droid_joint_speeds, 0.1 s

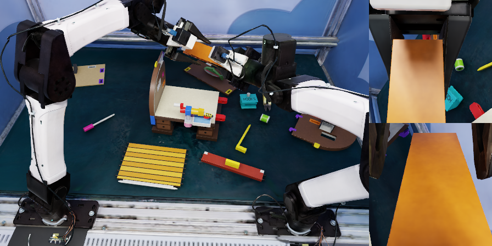R joints 21 68 42 11 -16 -54, 348 -121 237, 76 59 -27, 57 -39 72, 38. L joints -29 113 108 -44 56 97, 349 -54 268, -10 -90 -42, -57 40 -72, 59. Camera -296 -34 686, 67 3 -74, 4 -100 0

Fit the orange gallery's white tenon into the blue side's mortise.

[0.00, 0.00, 0.00, 0.00, 0.00, 0.00, 1.00, -0.04, 0.02, -0.02, 0.10, -0.04, -0.07, 0.40]
